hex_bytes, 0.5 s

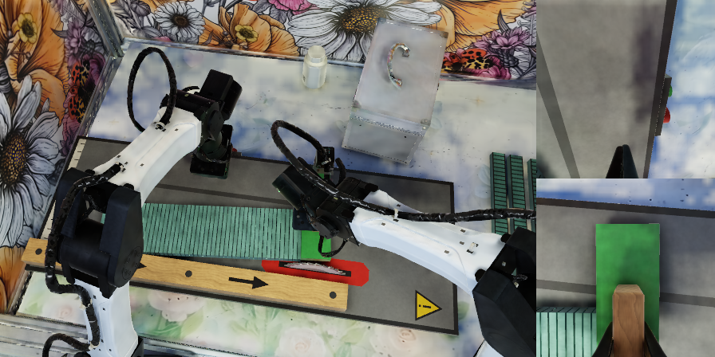R 81 809 334, -1 91 42, 100 4 -5, 20. L -114 812 441, 4 98 18, 15 -19 97, 0. Camera 896, -2 89 45, 100 2 0

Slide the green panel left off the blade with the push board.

80969683F8008107FFFFF800800800800800800FFF
